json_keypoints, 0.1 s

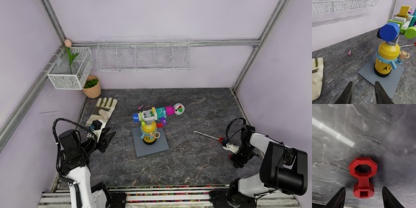R 169 -398 17, -14 -12 -98, 58 -81 2, 58. L 255 272 230, 76 -58 -30, -61 -79 -1, 32. Camera -110 67 878, 63 -2 -77, -2 -100 0
{"right": {"points": [185.9, -384.1, 135.1, 146.6, -366.5, 16.4, 192.2, -430.1, 17.7]}, "left": {"points": [164.4, 341.2, 265.5, 239.5, 251.0, 229.3, 271.2, 292.1, 230.0]}}

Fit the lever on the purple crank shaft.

{"right": {"points": [185.9, -384.1, 134.9, 148.1, -368.4, 16.3, 191.0, -428.3, 17.5]}, "left": {"points": [164.4, 341.1, 265.5, 239.4, 250.9, 229.4, 271.3, 292.1, 230.0]}}
